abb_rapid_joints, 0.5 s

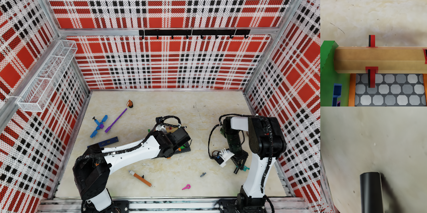R joints 1 117 64 -79 15 -97, 182 -348 26, -63 -28 -72, 72 11 -68, 15. L joints -57 95 71 -48 -39 -64, 280 58 151, 67 13 -73, 20 -98 2, 20. Camera -121 64 886, 64 -1 -77, -1 -100 0
T_ROB_R: MoveAbsJ [1.2,117.2,64.2,-78.6,15.5,-96.8], vmax, fine, tool0;
T_ROB_R: g_MoveTo 14.7;
T_ROB_L: MoveAbsJ [-57.1,95.3,71.4,-48.3,-39.0,-63.7], vmax, fine, tool0;
T_ROB_L: g_MoveTo 20.4;

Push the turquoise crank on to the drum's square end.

T_ROB_R: MoveAbsJ [1.2,117.2,64.5,-78.6,15.5,-96.8], vmax, fine, tool0;
T_ROB_R: g_MoveTo 0.0;
T_ROB_L: g_MoveTo 20.7;
